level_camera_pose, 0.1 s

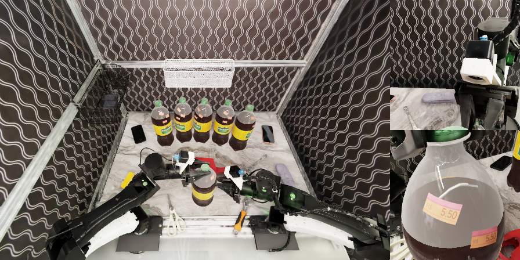R 95 631 237, -90 31 32, 36 9 93, 21. L 42 552 259, 100 -6 5, 5 -2 -100, 31. Camera 884, 0 78 62, 100 0 0
R524658309410531532536509593021 L510638315600494505505498400031

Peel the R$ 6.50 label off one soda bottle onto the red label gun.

R527657308411531532536508593016 L510638315600494505505498400026
